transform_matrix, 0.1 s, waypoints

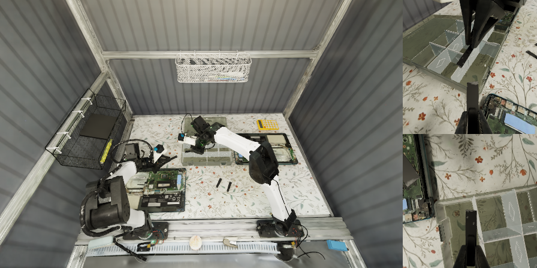R 372 97 116, 13 49 -86, 98 -17 6, 9. L 311 222 123, 43 -79 -44, -89 -46 -4, 10. Camera -133 43 876, 63 0 -78, -1 -100 -1
right matrix: 0.123 0.983 0.135 0.372 0.856 -0.174 0.487 0.097 0.502 0.055 -0.863 0.116; gripper: 0.009
left matrix: 0.172 -0.888 0.428 0.311 -0.412 -0.459 -0.787 0.222 0.895 -0.041 -0.445 0.123; gripper: 0.010

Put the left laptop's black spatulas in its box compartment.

right matrix: 0.114 0.992 0.052 0.357 0.886 -0.125 0.447 0.086 0.450 -0.004 -0.893 0.078; gripper: 0.000
left matrix: 0.236 -0.885 0.402 0.302 -0.411 -0.466 -0.783 0.223 0.880 0.019 -0.474 0.113; gripper: 0.000
